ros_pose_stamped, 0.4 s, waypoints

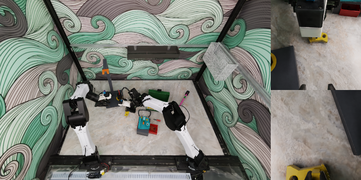R 372 126 37, 6 57 -82, 100 -8 2, 10. L 370 258 127, -2 -74 -67, -100 4 -1, 29. Camera -123 49 879, 64 1 -77, 0 -100 0
right_pose: {position: {x: 0.3724, y: 0.1262, z: 0.0367}, orientation: {x: -0.700, y: -0.647, z: -0.228, w: 0.199}}
right_gripper: {position: 0.0100}
left_pose: {position: {x: 0.3703, y: 0.2582, z: 0.1270}, orientation: {x: 0.631, y: -0.663, z: 0.284, w: 0.287}}
left_gripper: {position: 0.0292}

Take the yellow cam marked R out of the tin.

right_pose: {position: {x: 0.3657, y: 0.1392, z: 0.0341}, orientation: {x: -0.679, y: -0.654, z: -0.242, w: 0.231}}
right_gripper: {position: 0.0031}
left_pose: {position: {x: 0.3703, y: 0.2581, z: 0.1267}, orientation: {x: 0.630, y: -0.663, z: 0.284, w: 0.288}}
left_gripper: {position: 0.0298}
